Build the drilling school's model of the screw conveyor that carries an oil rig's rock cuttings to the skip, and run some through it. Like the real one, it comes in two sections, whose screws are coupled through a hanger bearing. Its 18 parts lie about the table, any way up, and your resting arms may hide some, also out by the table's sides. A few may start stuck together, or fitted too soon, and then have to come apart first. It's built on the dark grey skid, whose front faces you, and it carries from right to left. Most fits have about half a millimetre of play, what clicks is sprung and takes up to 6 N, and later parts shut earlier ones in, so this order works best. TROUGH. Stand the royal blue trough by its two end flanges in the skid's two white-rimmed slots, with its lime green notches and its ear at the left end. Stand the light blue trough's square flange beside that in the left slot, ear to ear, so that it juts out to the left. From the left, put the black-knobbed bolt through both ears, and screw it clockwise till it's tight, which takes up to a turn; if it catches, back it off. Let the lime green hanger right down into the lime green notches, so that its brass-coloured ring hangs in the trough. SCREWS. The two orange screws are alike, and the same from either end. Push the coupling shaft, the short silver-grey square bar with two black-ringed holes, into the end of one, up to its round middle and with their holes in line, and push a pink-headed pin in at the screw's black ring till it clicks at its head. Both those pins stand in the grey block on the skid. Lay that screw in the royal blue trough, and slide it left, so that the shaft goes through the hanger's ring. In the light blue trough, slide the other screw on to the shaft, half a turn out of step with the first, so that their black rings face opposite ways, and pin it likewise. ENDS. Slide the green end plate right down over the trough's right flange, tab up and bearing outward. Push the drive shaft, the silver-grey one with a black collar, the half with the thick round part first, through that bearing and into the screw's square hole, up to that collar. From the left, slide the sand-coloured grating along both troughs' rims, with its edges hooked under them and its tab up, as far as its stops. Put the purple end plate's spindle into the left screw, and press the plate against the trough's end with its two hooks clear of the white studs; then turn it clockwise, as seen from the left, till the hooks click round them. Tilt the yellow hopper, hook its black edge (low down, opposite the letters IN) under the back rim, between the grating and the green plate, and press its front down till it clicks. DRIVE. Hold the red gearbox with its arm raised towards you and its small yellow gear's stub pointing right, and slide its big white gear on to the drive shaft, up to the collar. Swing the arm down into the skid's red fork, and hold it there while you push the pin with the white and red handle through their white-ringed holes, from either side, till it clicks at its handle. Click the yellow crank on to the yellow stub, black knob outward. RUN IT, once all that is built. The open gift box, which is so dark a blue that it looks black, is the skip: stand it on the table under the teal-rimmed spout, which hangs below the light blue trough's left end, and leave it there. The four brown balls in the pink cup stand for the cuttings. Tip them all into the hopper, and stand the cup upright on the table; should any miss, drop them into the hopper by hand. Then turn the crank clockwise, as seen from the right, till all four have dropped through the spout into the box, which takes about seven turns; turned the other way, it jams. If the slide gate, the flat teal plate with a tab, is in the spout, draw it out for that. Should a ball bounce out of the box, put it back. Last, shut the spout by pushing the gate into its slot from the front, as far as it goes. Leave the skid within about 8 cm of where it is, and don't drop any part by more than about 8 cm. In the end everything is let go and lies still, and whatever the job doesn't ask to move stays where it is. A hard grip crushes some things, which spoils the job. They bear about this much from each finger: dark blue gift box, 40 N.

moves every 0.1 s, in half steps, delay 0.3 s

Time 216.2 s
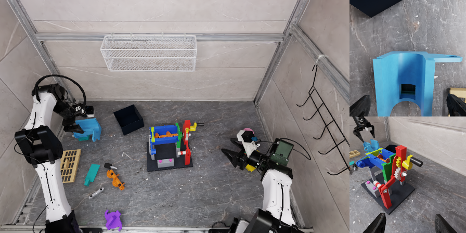C550 R552666351429524566568501573060 L388696398531595510512507401093

L518498515509502503500
L521502513508502503500
L520506509506502502500
L520506509506502502500
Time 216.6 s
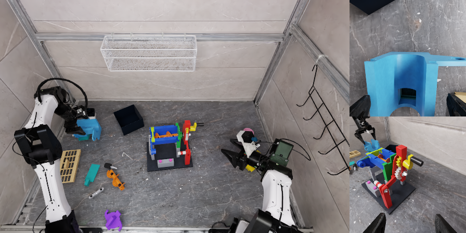C550 R552666351429524566568501573060 L388699399530595513512510401093

L514500513508502503500
L511490512509500503500
L509486511508500503500
L510484508508500503500
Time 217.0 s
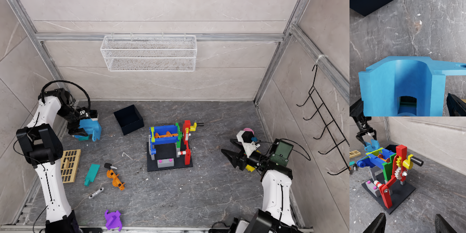C550 R552666351429524566568501573060 L390703400530595512511509401093

L509478510508502503500
L509480510508502503500
L510478508508502503500
L508480507508502503500
